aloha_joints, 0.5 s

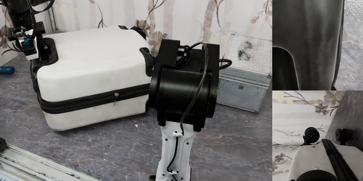R joints 10 87 31 45 -25 84, 395 -159 182, 80 58 -18, -13 -13 -98, 55. L joints -19 83 83 -86 5 115, 233 213 212, 3 -7 -100, -70 71 -7, 29. Camera -301 -367 642, 72 32 -62, 41 -91 0
[-0.337, 1.454, 1.453, -1.508, 0.083, 2.003, 0.30, 0.176, 1.521, 0.538, 0.789, -0.435, 1.460, 0.58]

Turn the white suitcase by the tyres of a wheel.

[-0.334, 1.483, 1.443, -1.533, 0.114, 1.976, 0.51, 0.175, 1.525, 0.541, 0.794, -0.461, 1.455, 0.46]
